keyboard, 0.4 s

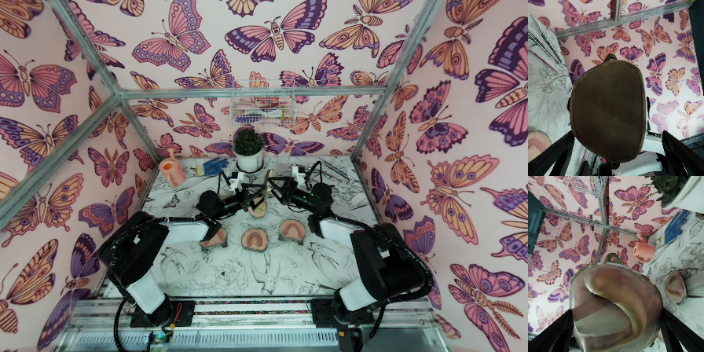R 24 561 420, -87 -6 49, 7 97 24, 89. L -10 561 387, 93 -16 33, -8 -96 -26, 95. Camera 798, -1 77 64, 100 1 0

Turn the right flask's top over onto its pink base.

R> a1 f1 w1 x28 L> d3 r2 w10
